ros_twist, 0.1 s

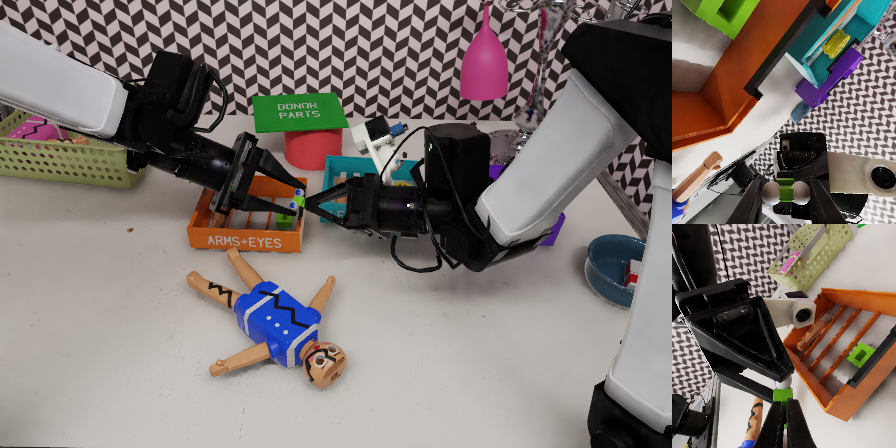R 325 -28 101, 32 92 -20, 59 -36 -72, 5. L 337 4 103, 2 -88 -47, 63 -35 69, 30. Camera -157 -24 480, 76 -5 -65, -4 -100 3

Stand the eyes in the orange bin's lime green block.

right_twist: {linear: {x: 0.000, y: 0.000, z: 0.000}, angular: {x: 0.00, y: 0.00, z: 0.00}}
right_gripper: {position: 0.018}
left_twist: {linear: {x: 0.003, y: 0.000, z: 0.016}, angular: {x: -0.06, y: -0.01, z: -0.02}}
left_gripper: {position: 0.000}
